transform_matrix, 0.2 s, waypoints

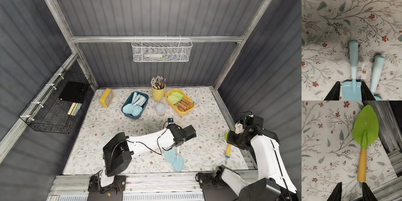R 177 -415 117, 21 -14 -97, -51 -86 1, 35. L 210 -54 101, 38 0 -92, -1 -100 -1, 35. Camera -49 60 799, 63 -1 -78, -2 -100 -1
right matrix: 0.830 -0.515 0.213 0.177 -0.495 -0.857 -0.141 -0.415 0.256 0.011 -0.967 0.117; gripper: 0.035
left matrix: 0.923 -0.014 0.384 0.210 -0.016 -1.000 0.003 -0.054 0.384 -0.009 -0.923 0.101; gripper: 0.035

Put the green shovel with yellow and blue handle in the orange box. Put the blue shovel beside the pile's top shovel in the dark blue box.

right matrix: 0.826 -0.515 0.229 0.162 -0.497 -0.857 -0.135 -0.425 0.266 -0.002 -0.964 0.108
left matrix: 0.909 0.043 0.416 0.200 0.035 -0.999 0.026 -0.060 0.416 -0.009 -0.909 0.109; gripper: 0.036
